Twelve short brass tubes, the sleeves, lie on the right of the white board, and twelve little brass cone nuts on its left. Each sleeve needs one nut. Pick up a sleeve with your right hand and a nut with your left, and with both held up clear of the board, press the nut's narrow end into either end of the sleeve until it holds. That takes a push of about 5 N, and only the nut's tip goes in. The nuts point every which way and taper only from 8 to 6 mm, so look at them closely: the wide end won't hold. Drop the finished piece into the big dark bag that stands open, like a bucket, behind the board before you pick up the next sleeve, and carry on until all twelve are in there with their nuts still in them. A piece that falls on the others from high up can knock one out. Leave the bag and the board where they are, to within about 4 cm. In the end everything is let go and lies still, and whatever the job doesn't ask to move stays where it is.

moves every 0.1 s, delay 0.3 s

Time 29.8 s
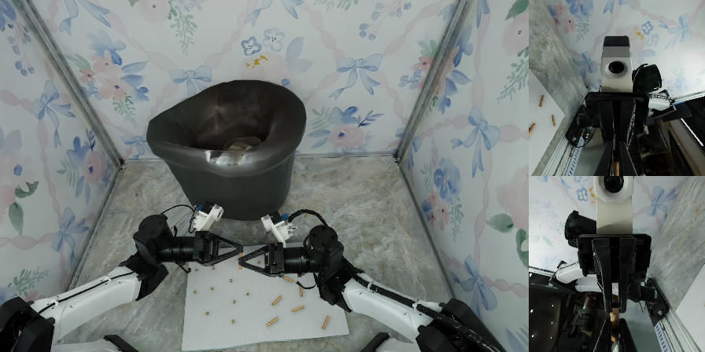C548 R480657327400502498502597525007 L479656330600501498500404472005

L500499500500500500520
L500499500500500500520
L500499500500500500512
hold
R500503500
R500503501
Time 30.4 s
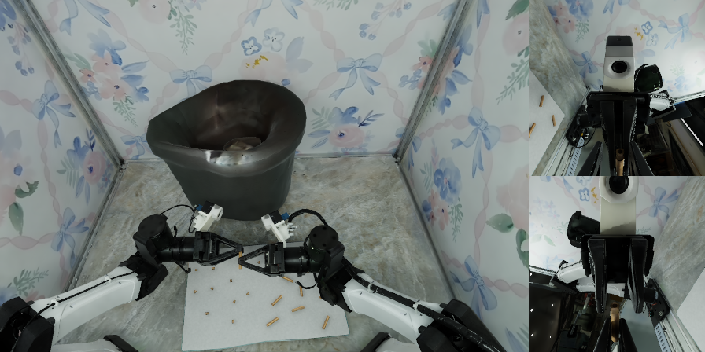C548 R480656327400501498501596526007 L479656330600501498500404472024

R511495505504503494494 L490504501501501507500
R523486509509505489494 L480509503503502513500
R522485508510504489494 L481507503503503512500
R519485511511504485494 L486514503503505516500
R513496514507503480494 L492526500501507520500
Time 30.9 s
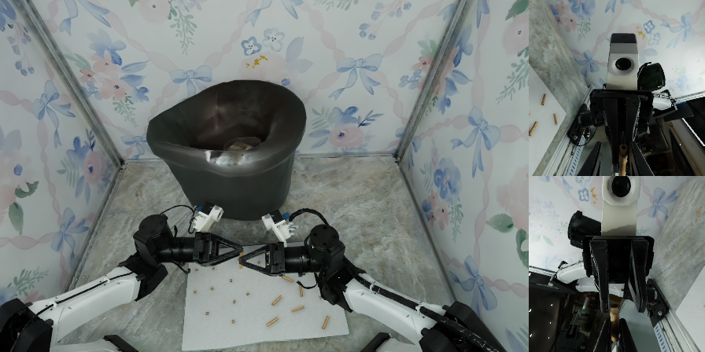C548 R482654328400503500503596528006 L478657330600504498503404472024

R511495521507505477494 L496534502501507524500
R511491524509506477494 L498540504501506526500
R507505516505504481494 L498536501499504521500
R506509518504505480494 L500536501500504521500
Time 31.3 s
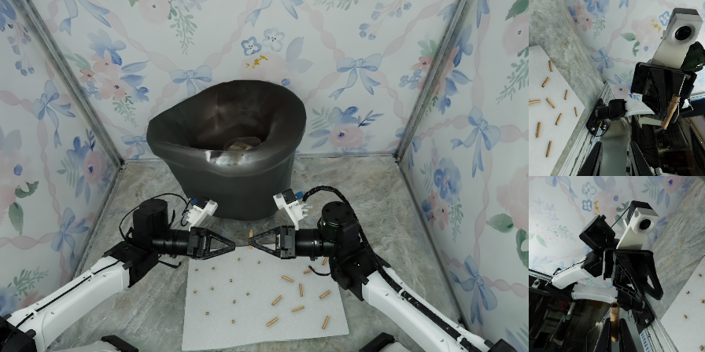C548 R488640332401511508514589544006 L475658333598518497516408464024

R506506521504506479494 L505534501501505521500
R504501520504505483494 L506526503501504517500
R504494522507506483494 L506528505502504519500
R504495523507506481494 L506529506502503521500
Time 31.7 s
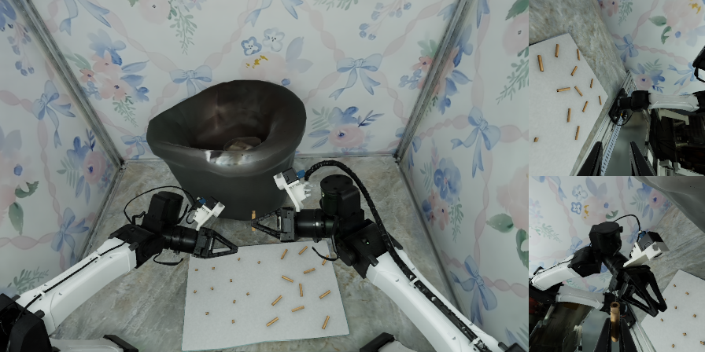C548 R489632338405525516530580553007 L474667335592539494533414462024

R503497521506505483494 L506524506502503517500
R503496523507506483494 L505527507502503519500
R502498524507506482494 L504530507502502520500
R500498522506505484494 L505525507502502518500
